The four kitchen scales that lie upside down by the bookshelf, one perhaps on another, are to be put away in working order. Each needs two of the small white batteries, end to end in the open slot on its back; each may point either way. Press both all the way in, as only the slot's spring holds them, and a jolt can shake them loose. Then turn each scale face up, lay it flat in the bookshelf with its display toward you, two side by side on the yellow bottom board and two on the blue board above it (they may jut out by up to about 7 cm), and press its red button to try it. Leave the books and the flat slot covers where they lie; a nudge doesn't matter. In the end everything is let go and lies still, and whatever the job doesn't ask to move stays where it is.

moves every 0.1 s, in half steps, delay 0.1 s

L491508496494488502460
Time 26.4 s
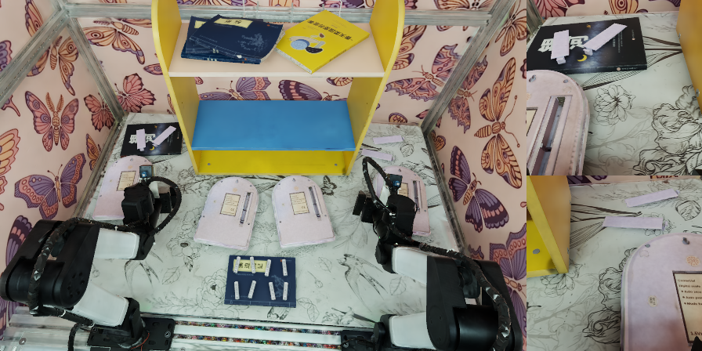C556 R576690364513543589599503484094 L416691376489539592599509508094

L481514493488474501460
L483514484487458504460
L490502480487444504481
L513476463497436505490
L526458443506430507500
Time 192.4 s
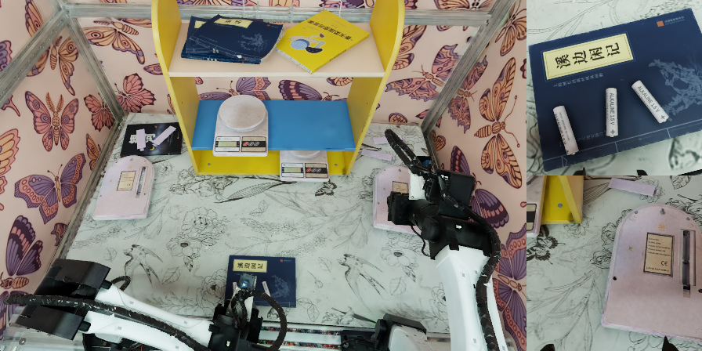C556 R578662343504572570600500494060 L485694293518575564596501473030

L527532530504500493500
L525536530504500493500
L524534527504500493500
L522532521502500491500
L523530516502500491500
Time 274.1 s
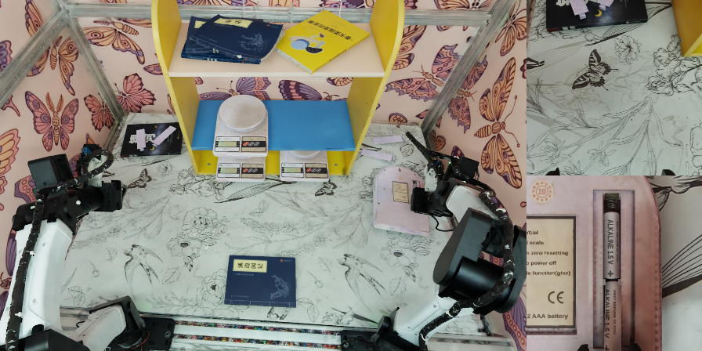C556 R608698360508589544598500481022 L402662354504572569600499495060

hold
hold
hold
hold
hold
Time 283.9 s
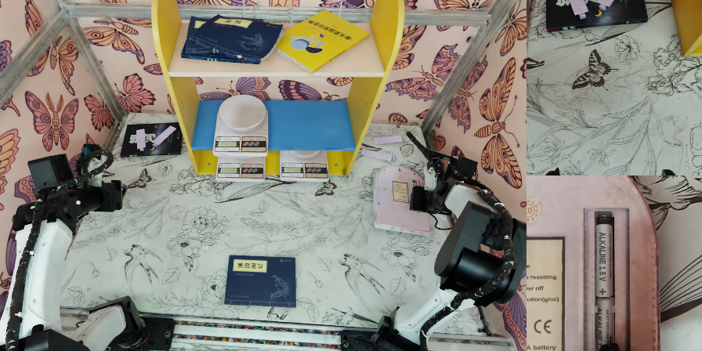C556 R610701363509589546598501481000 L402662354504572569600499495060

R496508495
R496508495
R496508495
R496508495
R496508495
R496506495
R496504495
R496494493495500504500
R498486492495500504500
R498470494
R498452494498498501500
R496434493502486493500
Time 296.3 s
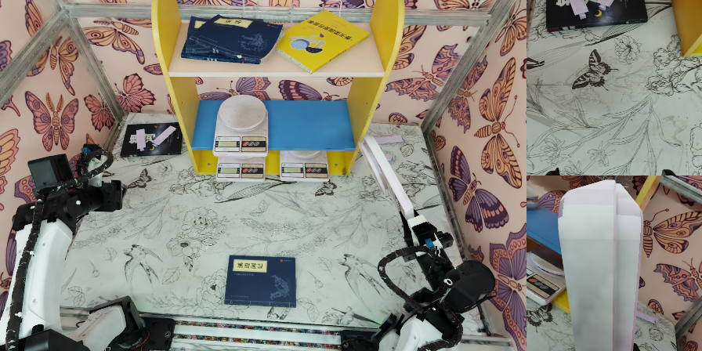C556 R571654332471496596591467526020 L402662354504572569600499495060

R459534540464508616490
R471528545464518608490
R478520548466524601490
R484516548467528598490
R486508547469532596490
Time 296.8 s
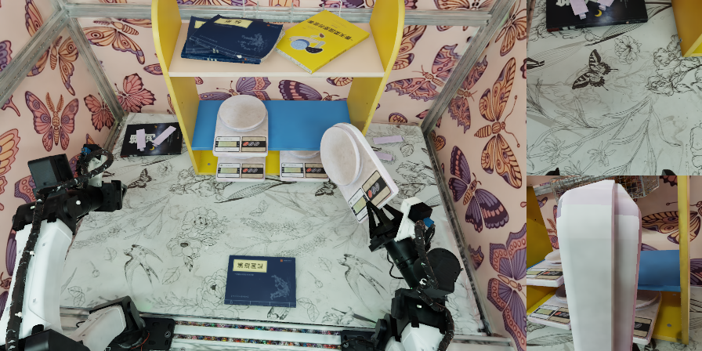C556 R553652337464493593588530536020 L402662354504572569600499495060

R489498543471536595490
R487484537475540596490
R486474531478544600490
R484468525479548603490
R483472519480554605490
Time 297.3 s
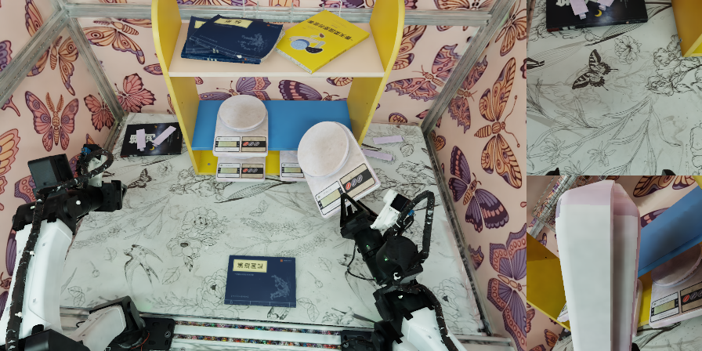C556 R539653342473500596559579517020 L402662354504572569600499495060

R482480516476556606490
R478484519479554597490
R478488525485552587490
R481500545489542563490
R482510561492530544490
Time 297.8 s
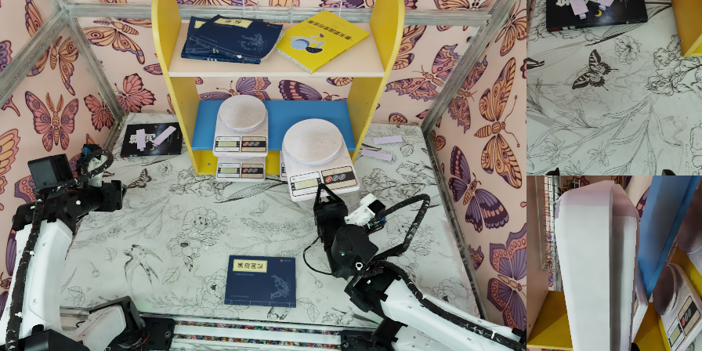C556 R526650347491505599509599496020 L402662354504572569600499495060

R495516585496520524490
R499518600498512509490
R510522611498508501490
R509524614
R504526609499500496490
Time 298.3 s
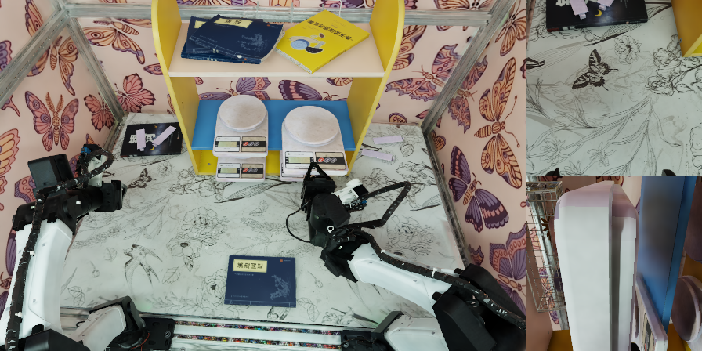C556 R526653367500507600498600493020 L402662354504572569600499495060

R502528605498500494490
R501528593496500493490
R504526582496502493490
R507522562498502492490
R508520550498502492490
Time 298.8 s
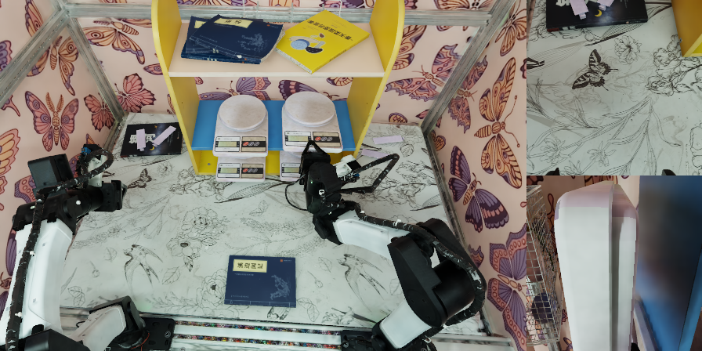C556 R526656386500508600497600492020 L402662354504572569600499495060

R509520531498504492490
R508516523498504492490
R508514512498504492490
R508512508498504492490
R510512506498504492490
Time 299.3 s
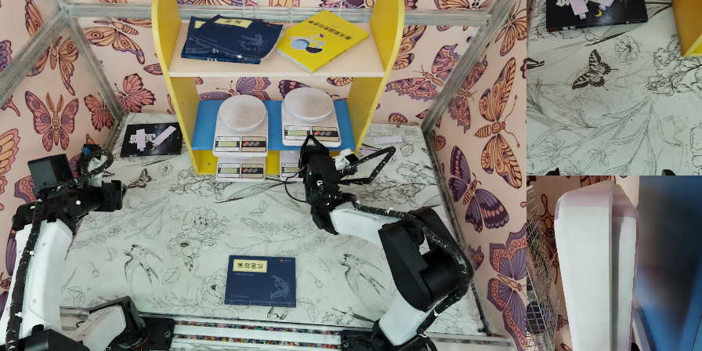C556 R526657390499508600497600492020 L402662354504572569600499495060

R510512506498504492490
R510512506498506492490
R510512506498506492490
R509512504498506492490
R509508502498506492490
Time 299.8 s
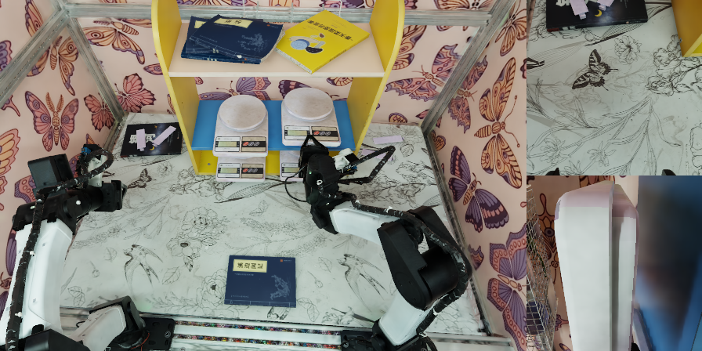C556 R526658390499509600498600491020 L402662354504572569600499495060

R509504502499504496490
R506502500
R504500501
hold
hold
